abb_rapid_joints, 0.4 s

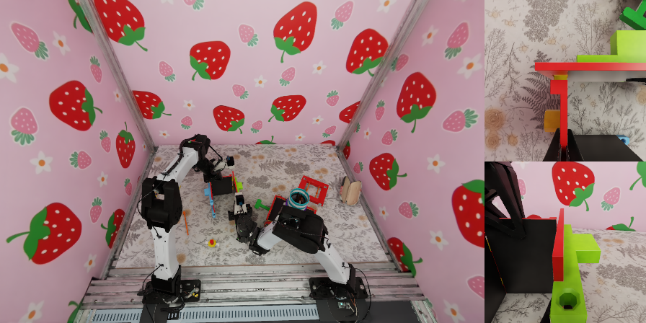R joints 64 130 55 74 53 1, 339 69 94, 98 17 -2, 17 -98 0, 5. L joints -12 119 106 -66 26 66, 416 145 132, 8 -47 -88, -99 -17 0, 5. Camera -132 66 863, 67 -2 -74, -2 -100 1
T_ROB_R: MoveAbsJ [64.3,130.4,55.4,73.6,53.2,0.8], vmax, fine, tool0;
T_ROB_R: g_MoveTo 4.9;
T_ROB_L: MoveAbsJ [-12.0,118.7,106.0,-66.0,26.4,66.2], vmax, fine, tool0;
T_ROB_L: g_MoveTo 4.9;

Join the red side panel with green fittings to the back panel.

T_ROB_R: MoveAbsJ [64.7,130.9,56.7,73.1,53.1,1.2], vmax, fine, tool0;
T_ROB_R: g_MoveTo 0.0;
T_ROB_L: MoveAbsJ [-11.6,119.0,106.5,-66.5,27.0,67.1], vmax, fine, tool0;
T_ROB_L: g_MoveTo 0.0;
